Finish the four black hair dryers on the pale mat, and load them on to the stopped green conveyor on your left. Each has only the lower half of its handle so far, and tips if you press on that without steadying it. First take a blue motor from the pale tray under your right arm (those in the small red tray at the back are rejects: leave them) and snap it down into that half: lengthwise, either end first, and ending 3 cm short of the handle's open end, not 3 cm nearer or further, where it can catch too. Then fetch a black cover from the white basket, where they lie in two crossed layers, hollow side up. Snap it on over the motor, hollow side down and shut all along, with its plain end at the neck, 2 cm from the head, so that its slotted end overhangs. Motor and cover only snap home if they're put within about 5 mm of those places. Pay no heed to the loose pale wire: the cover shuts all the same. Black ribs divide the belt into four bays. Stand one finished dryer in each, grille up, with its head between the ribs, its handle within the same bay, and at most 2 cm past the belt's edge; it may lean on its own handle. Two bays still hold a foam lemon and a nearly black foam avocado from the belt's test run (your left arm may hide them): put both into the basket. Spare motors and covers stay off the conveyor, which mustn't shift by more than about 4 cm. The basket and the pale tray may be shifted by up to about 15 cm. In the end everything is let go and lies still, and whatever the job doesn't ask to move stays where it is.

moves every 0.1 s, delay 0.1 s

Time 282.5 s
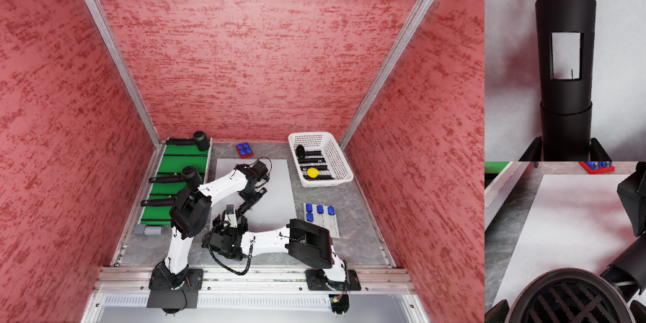C551 R491704339498543590600497504081 L512706358514599510567498426035

R499498499500500500460 L498500497
R498497499501500500460 L498499498500501500490
R498497499501500500460 L497499498
R499497499 L497499498
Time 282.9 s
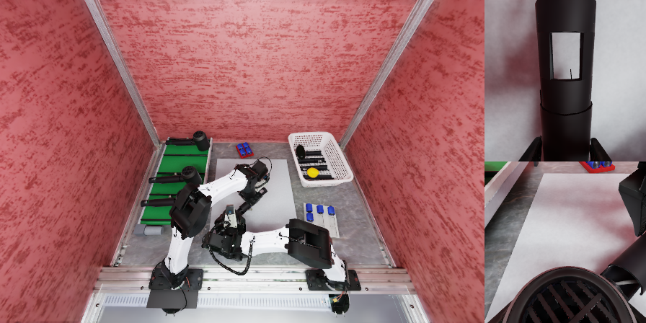C551 R491704339498543590600496504073 L512706358514599510567498426035

R499497500 L497499498
R499497500 L497499498
R499497500 L497499498
R499497500 L497499498
R499497500 L498498499
R500497501 L499497500
R500497501 L500496501
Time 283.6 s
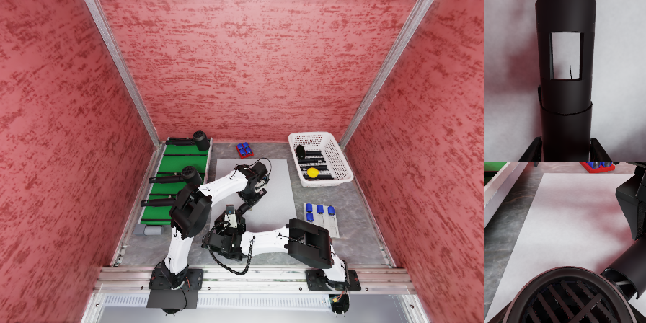C551 R491704339498543590600496504073 L512707357513599509567498425035

R500497501 L500496500
R500497501 L501495500
R500497501 L501496501
R500497501 L501497501
R499497500
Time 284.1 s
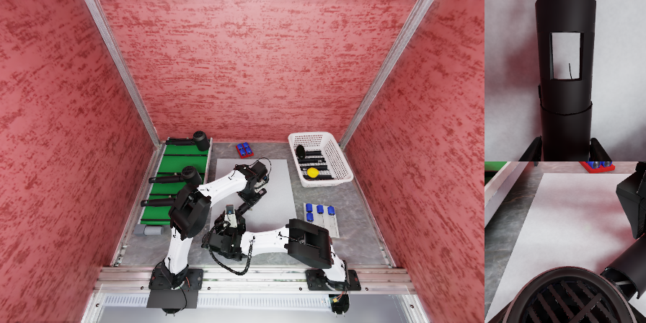C551 R491704339498543590600496504073 L511706357514599509566498425035

R500497500
R500497500
R500497501
R500498501
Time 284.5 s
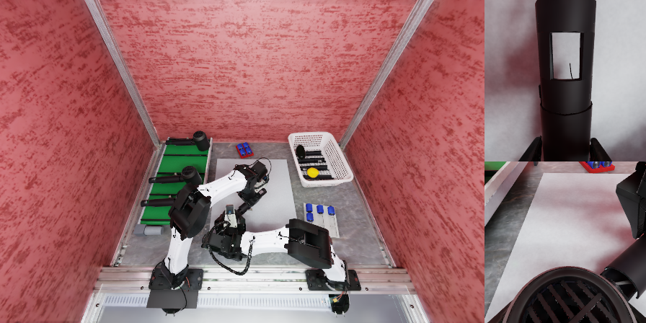C551 R491704339498543590600496504073 L511706357514599509566498425035

R499498501 L499499503
R499498501 L498498505501500499490
R499498501 L499498504
R499498501 L500498503
R499498500 L500499503
R499498500 L500499503
L500506502499500500490
L499512501498500501490
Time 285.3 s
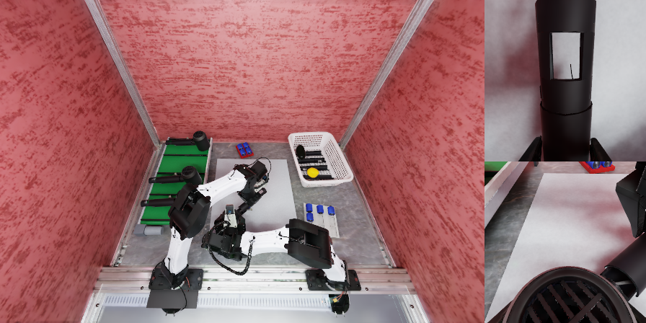C551 R490704339498543590600496504074 L511706357514599510566498425035

L499515499497500502490
L499519498496500503490
L498523497495500504490
L498526496494500504490
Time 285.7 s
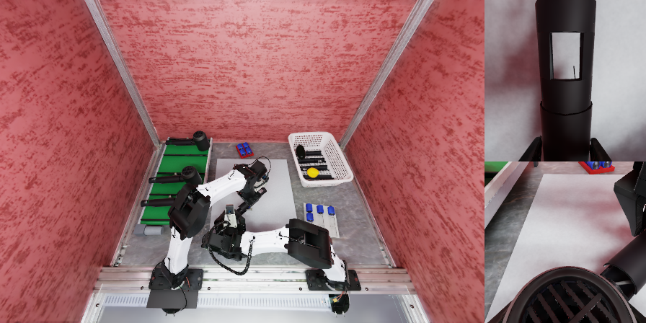C551 R491704339498543590600496504074 L511706358514598510566498425035

L498525496494500504490
L499522496495500504490
L500520496496500503490
L500519496496500503490
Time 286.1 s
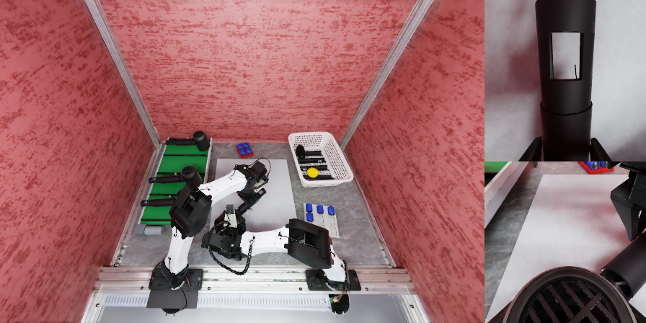C551 R491704339498543590600496504074 L511707358513599509566498425035

L500519497496500503490
L499519497496500503490
L499519497496500503490
L500519496496500503490
L500517497496500503490
L499513497497500502490
L499510498498500502490
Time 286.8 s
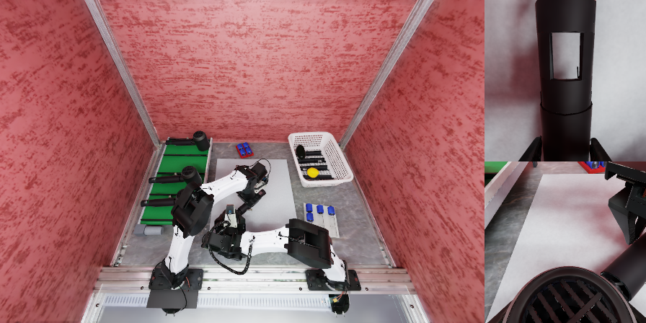C551 R491704339498543590600497503074 L511710358512599507567497426035

L499508498
L499508498
L498508498
L498508498
L498507498
L498507498
L498508498
L498508498
L498508498
L498507498
L499504499499500501524
L499500499500500500524
L499501499500500500522
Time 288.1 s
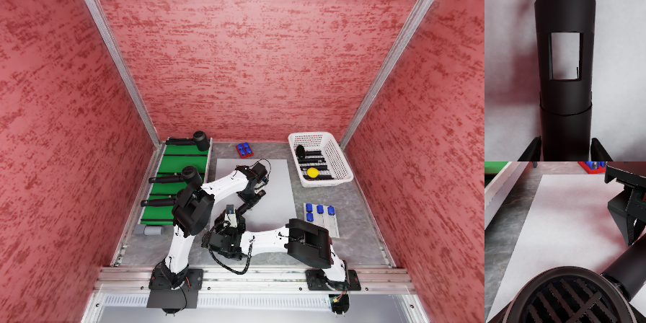C551 R490704339498543590600494505074 L511712357511599506567497426057

R501500500499501503490 L499495500
R501500501499502505490 L500491500
R501500501499502505490 L500491500
R501500501499502505490 L500491499
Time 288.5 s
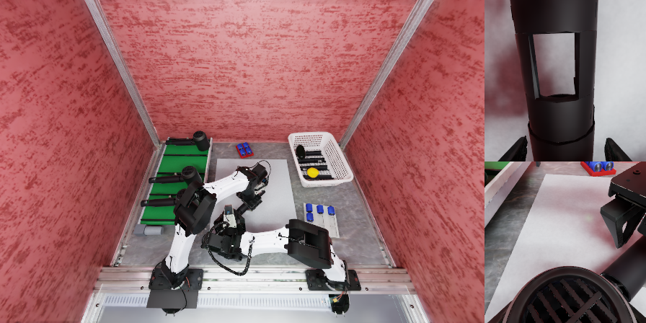C551 R490704339498542591600493506074 L511713357511599506567497426058

R501500501499502504490 L500491499
R501500501499501503490 L500491499
L500492499
L500491500
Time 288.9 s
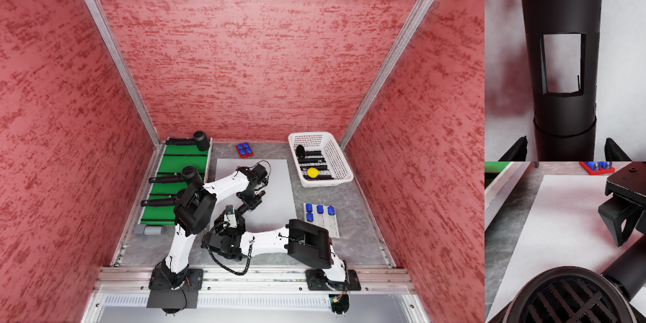C551 R490704339498542590600496504074 L511713357510599506567497426058

L500491500
L500492501
L500495500
hold
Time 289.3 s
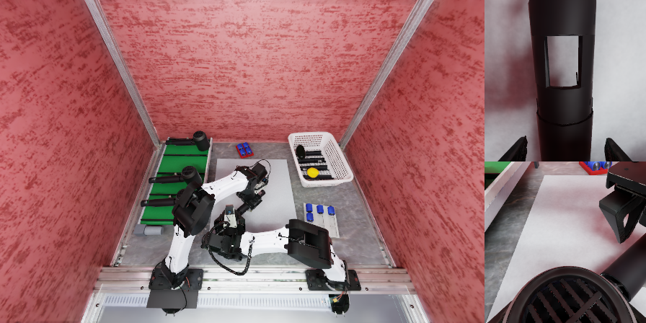C551 R490704339498542591600496504074 L511710358512599507567498426058

hold
hold
hold
hold
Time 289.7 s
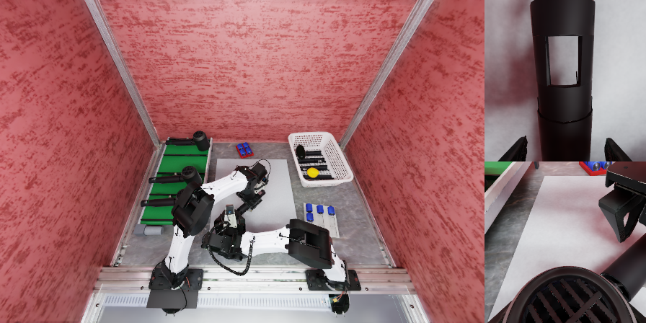C551 R490704339498543590600497504074 L511710357512599507567497426058

hold
hold
hold
hold
R498490499500500501518
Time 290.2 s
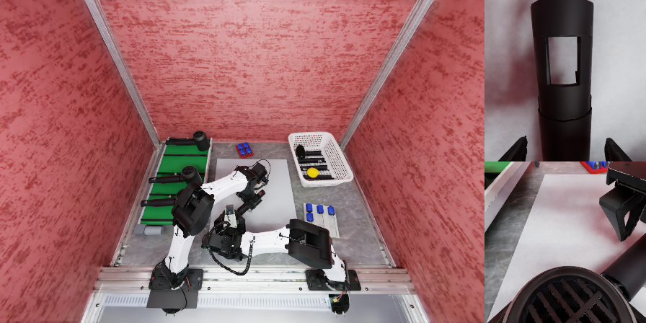C551 R490704339497543590600497505074 L511710357512599507567497426058

R495481498501501503518
R497483499501501502516
R500491500500501499500
R504495495499501496500
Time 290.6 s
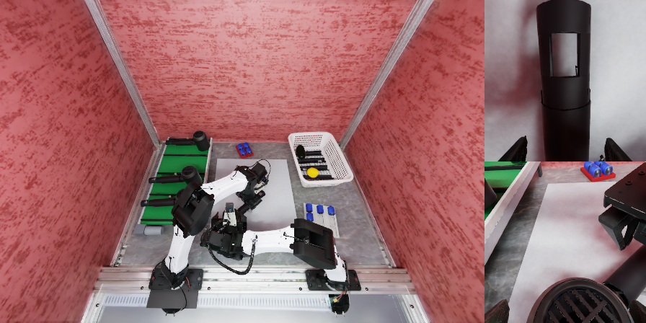C551 R489697339496541591600501504090 L511710357512599507567497426058

R505493491499501494500
R505479487499501495500 L500501498498501500500
R504468484500500497500 L500501495497501500500
R509465483500502498500 L497501491490502499500
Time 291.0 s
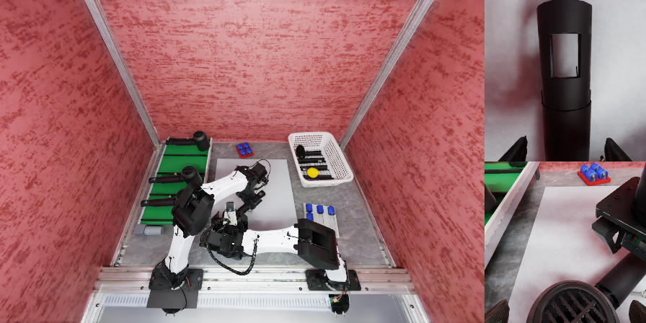C551 R490692337497542591600499503090 L511710357512599507567497425058

R514468484499504497500 L496500489485503498500
R537479490498510495500 L494500487478504497500
R558490494498515493500 L491502488475503496500
R564495496498516492500 L489505485472504495500
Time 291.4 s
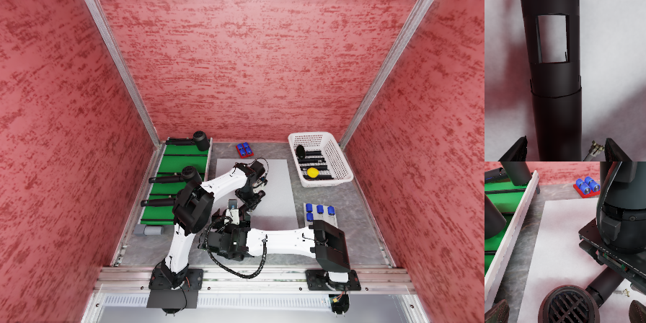C551 R496680334502542591600503497090 L509710356515598492565484426058

R561496498499515493500 L489506481471504495500
R542502498499511493500 L492505483475504495500
R527507500500507493500 L495503486479503496500
R515510500500504493500 L498501488485502497500
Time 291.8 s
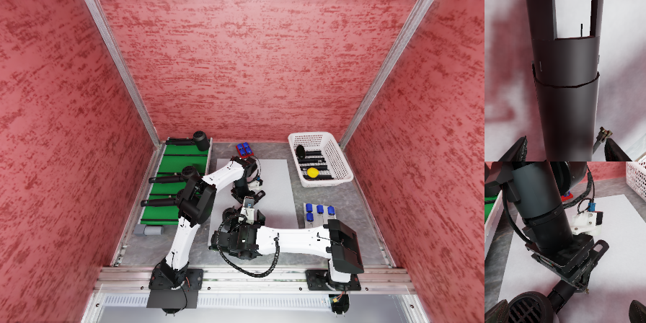C551 R509676333511543590599503486090 L506712354518593469563465431058

R510510500499502493500 L500500491490502498500
R509510500499502493500 L501500493493502498500
R508510500499501492500 L501501495495501499500
R507510500499501492500 L501502497496501499500
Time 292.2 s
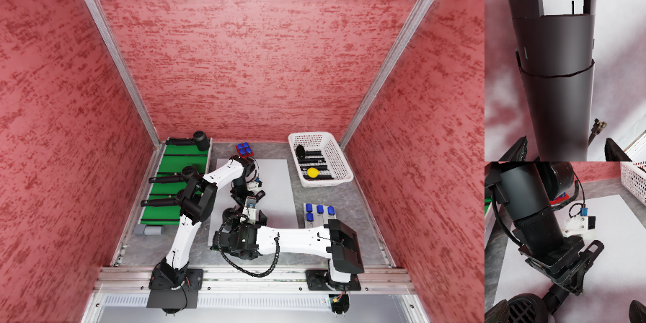C551 R510676333512543590599503485090 L506712352519591464562460432058

R506510500499501493500 L500503497496500500500
R504510500499501494500 L499502497496500500460
R502509500499500496500 L498501496497500501460
R500507500 L498489498498499501461
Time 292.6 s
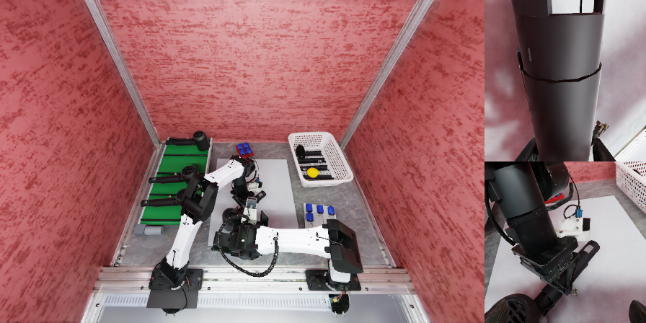C551 R511678333515543589599498484090 L506713351520590461562458433035

R499503500 L498478498500498501465
R497501500 L493469510501489504465
R497501500 L488464520502480506465
R497500500 L475462539503465508490
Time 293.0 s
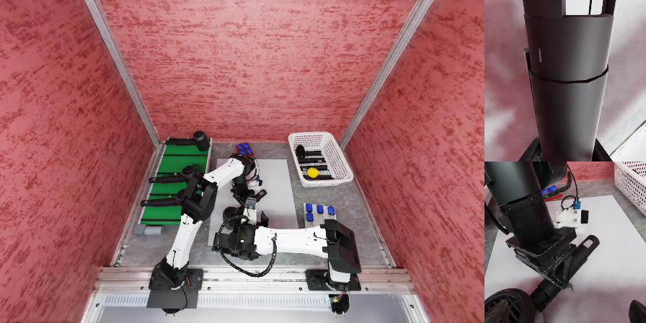C551 R511679333516543589599497484090 L506709354521591463564459435035

R497499500 L463464553504454510490
R498499500 L453463558503446510490
R498499499 L449460559503443509490
L447458554503442507490
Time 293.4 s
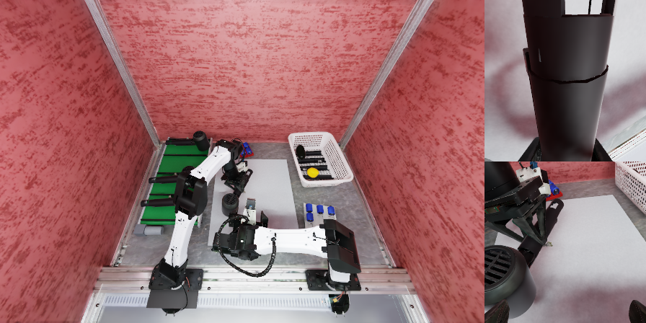C551 R511679333516543589599497484090 L493697373529594482590467472035

L446458550502442505490
R499500499 L442459545502442503490
R499500500 L439459543502441501490
L435461540503441499490
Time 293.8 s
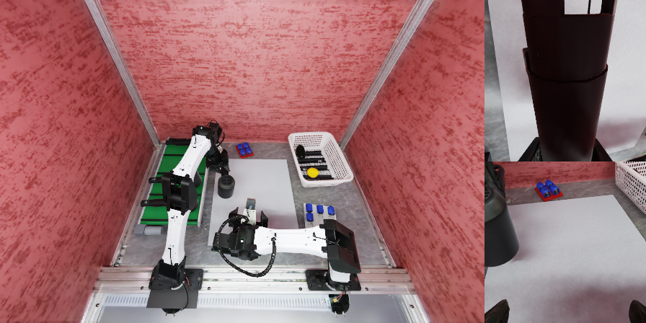C551 R511679333516543589599497484090 L474684388531595505592469524035

R499500500 L433462539504441497490
L430464539506441495490
L428464540509441493490
L425469538510442492490
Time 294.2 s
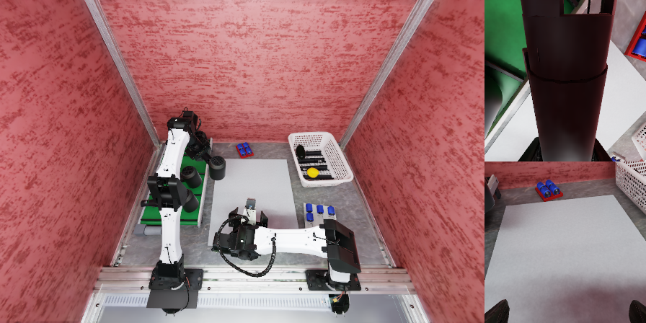C551 R511679333516543589599497484090 L455675397526594523568466565035

L423471538511443491490
L426480537512449492490
R499500500 L430487535512454493490
L453508528506469495490
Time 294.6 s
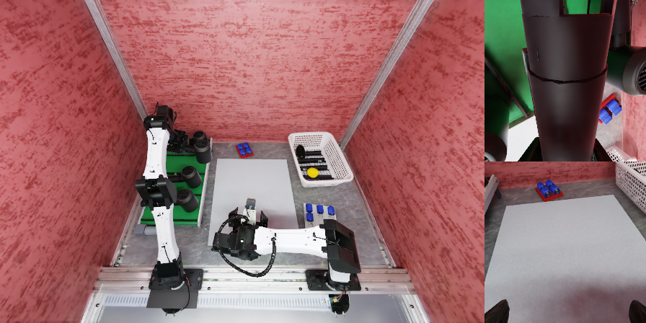C551 R511679333515543589599497484090 L430671405514591540517458589035

L475524526503482498490
L491533520502492499490
L501534514503497500490
R499501499 L502527509505498501490
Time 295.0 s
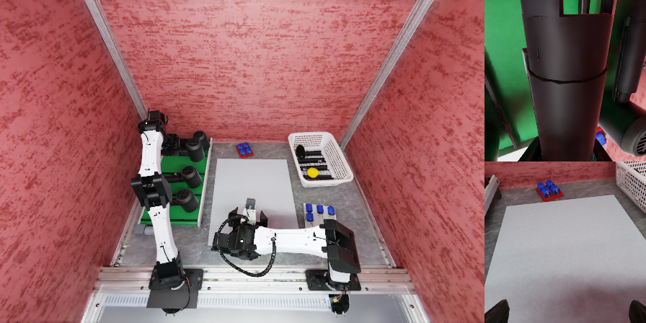C551 R511679333515543589599498484090 L423684406512593534503465594035

L502509510509498502490
L501479517515498503490
L503469518515499503490
L504469517514499503490
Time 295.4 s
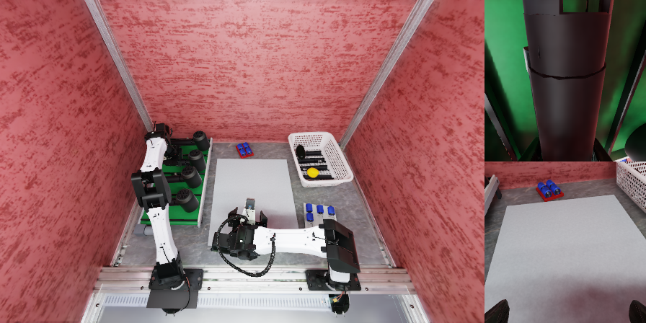C551 R510679333515543589599498484090 L423697404512595528502471596035

L503471513512499502490
L503471511511499502490
L502472510510499502490
L501478508508499502490
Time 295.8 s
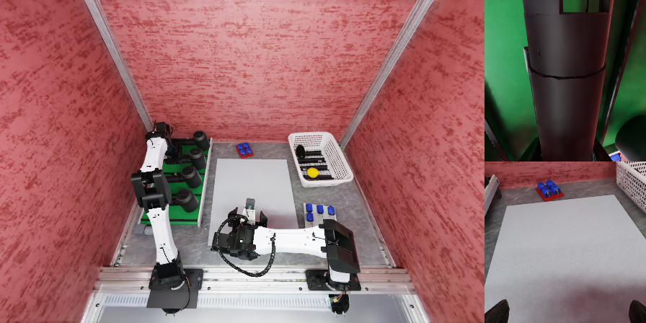C551 R510679333515543589599497484090 L424693407511593535502464593035

L499488505505499501490
L498499502
L498506500
L498507499
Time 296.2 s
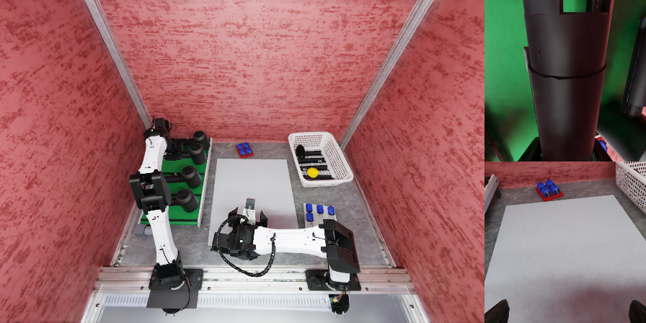C551 R511679333516543589599497484090 L424689408510591540502459591035

L498506499
L499506499
L499505499
L499504500
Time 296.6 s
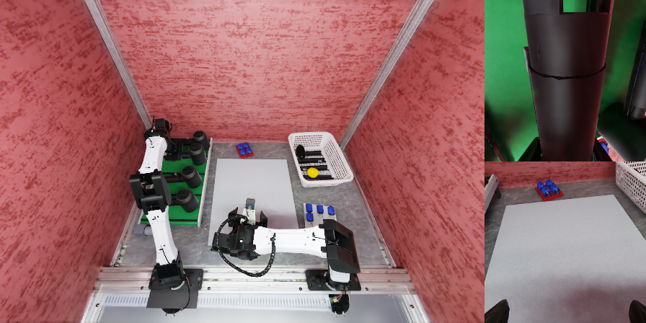C551 R511679333516543589599497484090 L424690408510591540502460592035

L499503500
L499503500
L499503501
L497509502497500502490
L494514504495499505490
L494524504494499505490
L494531503494499504490
L497527499495499503490
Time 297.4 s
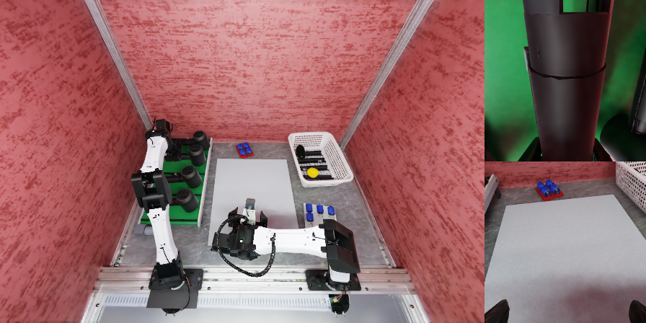C551 R511679333516543589599497484090 L422694409506593537502463593035

L499521498497500502490
L500514498
L501508500
L502507498
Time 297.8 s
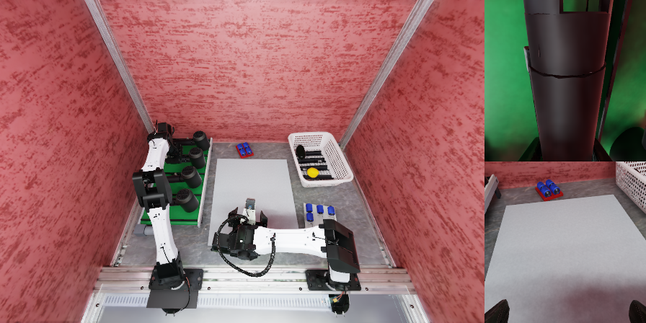C551 R511679333516543589599497484090 L422698409506593536501464593035

L502507496
L502507496
L502507496
L502507497
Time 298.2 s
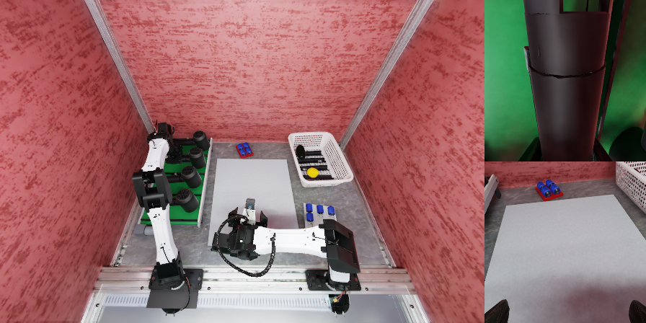C551 R511679333516543589599497484090 L422698409506593536501463593035

L501506497
L501506497
L501506497
L501506497
L501506497
L501506497
L501506497
L501505497
L501505497
L501505497
L501505497
L501505498
L501505498
L501505498
L501505498
L501505498
L501505498
L501505498
L501505498
L501504498
L503500498500500500490
L506496498
L507500497
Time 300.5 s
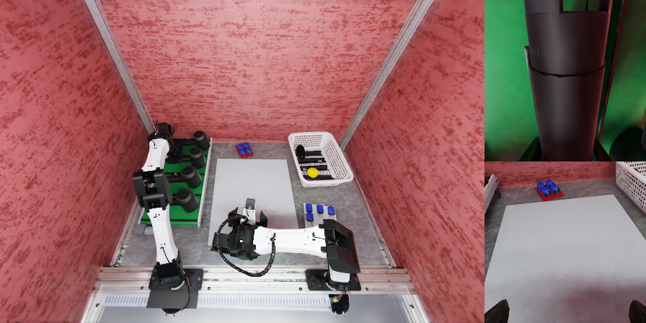C551 R511679333516543589599497484090 L422698409504593537502463593035

L508504496498500499490
L508504496
L508504497498500497490
L507504496498500497490
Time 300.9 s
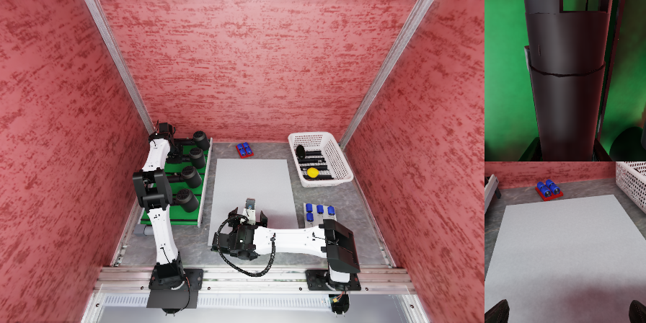C551 R511679333516543589599497484090 L422698409503593537503463593035

L508504496498500497490
L508504497498500497490
L507504497498500497490
L507504497498500497490
L508504496498500497490
L507504497498500497490
L507504497498500497490
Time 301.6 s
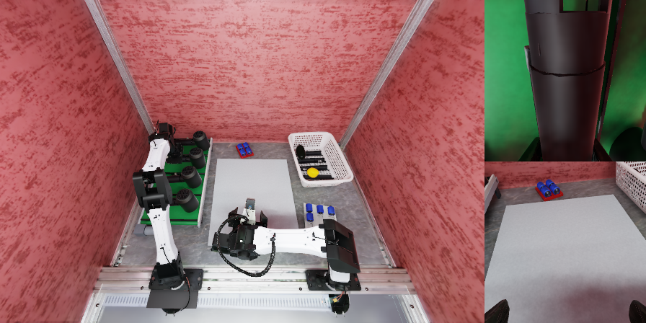C551 R511679333516543589599497484090 L422698409503593537502463593035

L507503497498501498490
L507504497498501498490
L507504497498501497490
L508498497498501497490
L508493496498501498490
L509492496498501498490
L508490497499501497490
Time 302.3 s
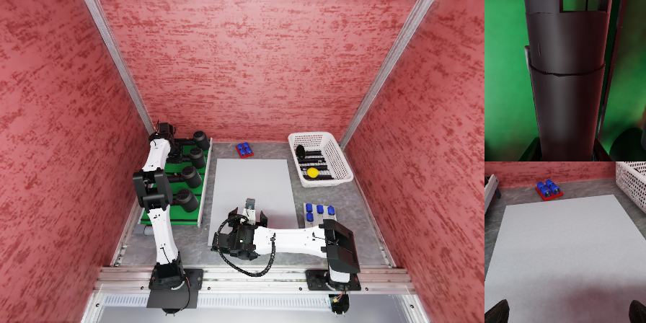C551 R511679333516543589599497484090 L423698409502593536502464593035

L504491498
L503492498500500497490
L502492499500500497490
L502492499500500497490
L502496499500500497490
L502500499500500497490
L502501498500500497490
L502502498499500497490
L502502498499500497490
L502502498499500497490
L502502498499500497490
L502502498499500497490
L502502498500500497490
L502502498499500497490
L502502498499500497490
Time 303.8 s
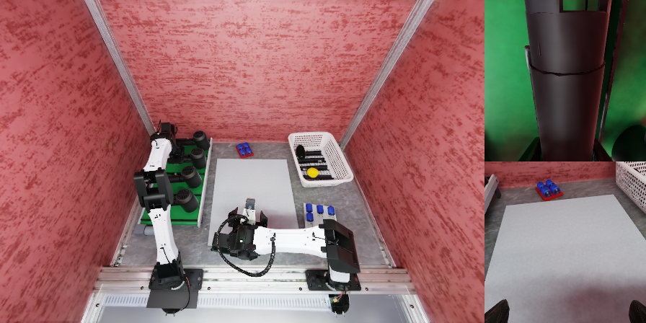C551 R511679333516543589599497484090 L423698409503593536502464593035

L503501498
L503501498
L503501498
L502501498
L502501498
L502501498
L503500499
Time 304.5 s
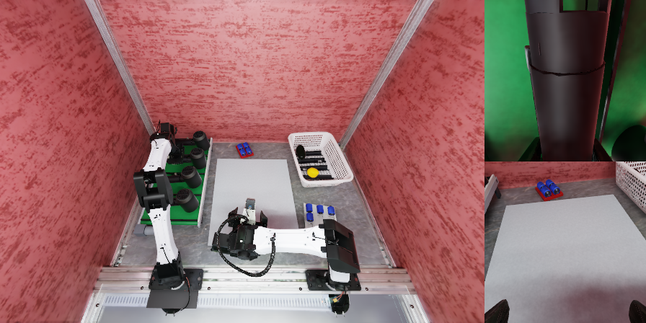C551 R511679333516543589599497484090 L423698409503593536502464593035

L502500499
L502500499
L501498499500501499526
L499496500500501499526
L499497498499501500523
L490492506503499504500
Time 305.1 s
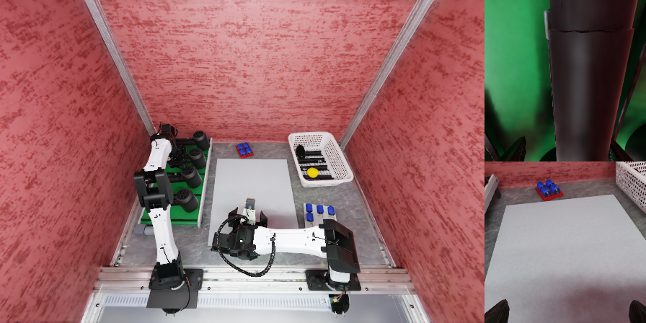C551 R511679333516543589599497484090 L427700405510595529501470595060

L482476506507499507500
L478464504508499508500
L476449503509499507500
L475435501510499506500
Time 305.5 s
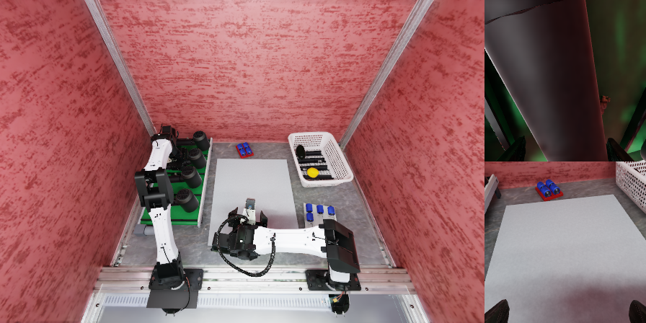C551 R511679333516543589599497484090 L429700402514596524502476597060

L478413510520499504500
L479400518528498502500
L477410538538498499500
L475417558547498496500
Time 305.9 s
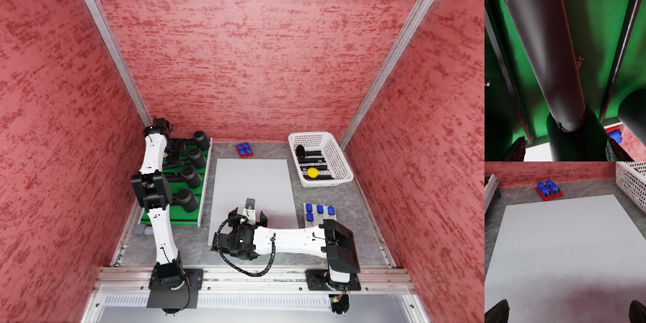C551 R511679333516543589599497484090 L429683403522592532500467594060

L470453571547499497500
L466485581544499498500
L465512579537499502500
L465523577533498504500
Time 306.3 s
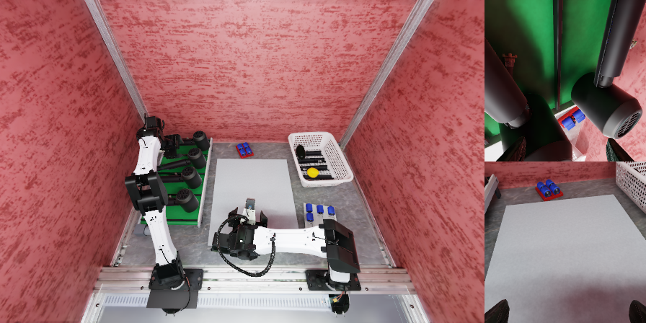C551 R511679333516543589599497484090 L426686416533577554495444583060

L467525565527497507500
L468517555524496508500
L469493542522495510500
L471483531518494510500
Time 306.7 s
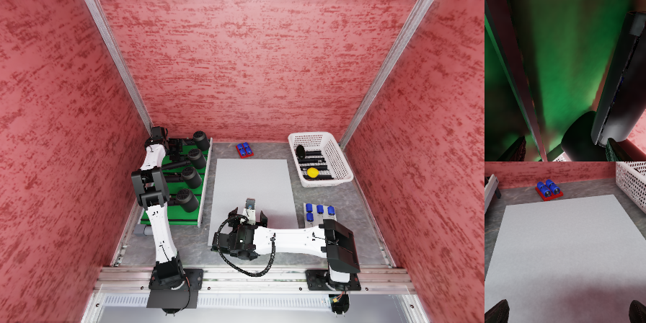C551 R511679333516543589599497484090 L425701427538570560494437577060

L471481526516494511500
L470481526516494511500
L471481526516494511500
L471481526516494511500
L472481526516494511500
L474481526516495511500
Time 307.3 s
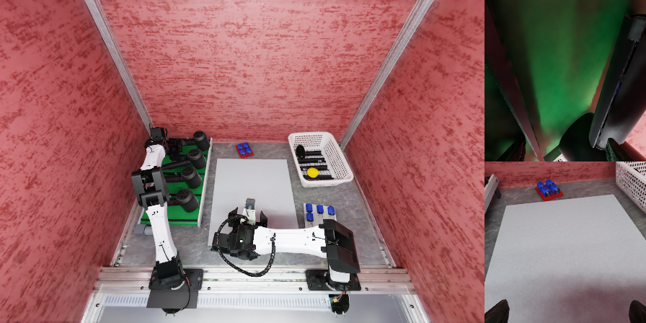C551 R511679333516543589599497484090 L425701427538570560493437577060

L474481525516495511500
L475481525516495511500
L475481525516495511500
L475481525516495511500
L475481525516495511500
L475481525516495511500
L475481525516495511500
L475481525516495511500
L475481525516495511500
L475481525516495511500
L500500500500500500500
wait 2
L498500501
L496490505505498504496
L495479508509495507500
L496474508512494509500
L496469509515493511500
L495468510514494511500
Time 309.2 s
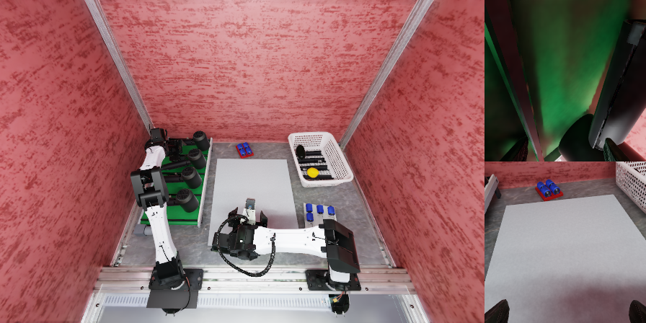C551 R511679333516543589599497484090 L424701427535569563492435576056

L497469512513495510500
L497474520510496508500
L495477528510497507500
L494478532510498506500
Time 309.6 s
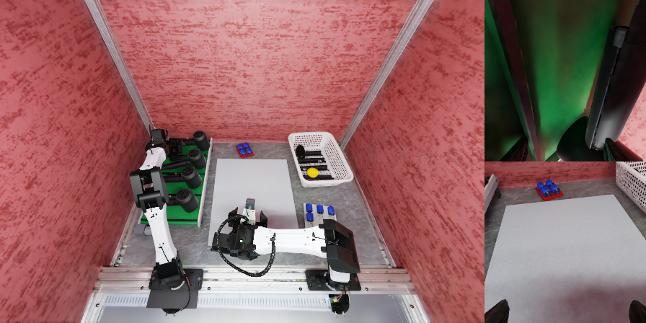C551 R511679333516543589599497484090 L423701426530569566492433574056

L493480535512498506500
L493479534515499506500
L493479534517499507500
L494478534518499507500
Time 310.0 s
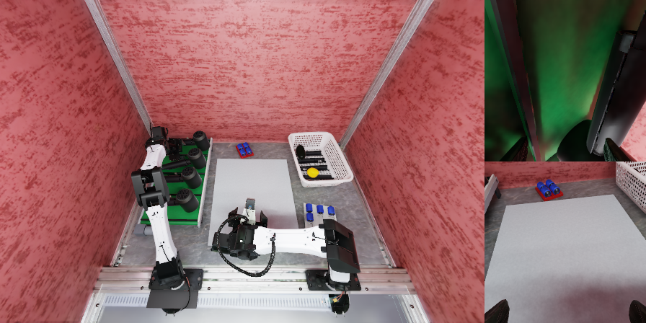C551 R511679333516543589599497484090 L423701427530573561491438578057

L494478534518499507500
L493478534518499507500
L493478534518499507500
L494478534518499507500
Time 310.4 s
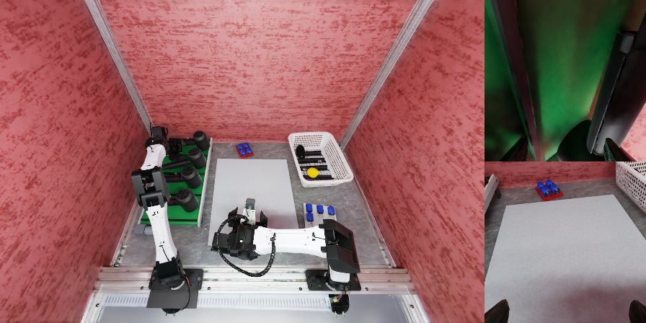C551 R511679333516543589599497484090 L423701427530573561491438578057

L494477534519499507500
L493477534519499507500
L494478533519499507500
L494478533519499507500
L493478533518499507500
L493478533518499507500
L500500500500500500500
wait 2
L503495502
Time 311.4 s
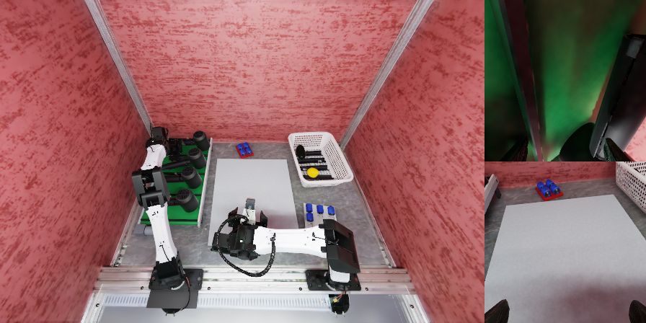C551 R511679333516543589599497484090 L423702427530574561491439579057

L503495502
L503488500
L503481497
L502474496
L502467495
L501461495
L501455498503500501500
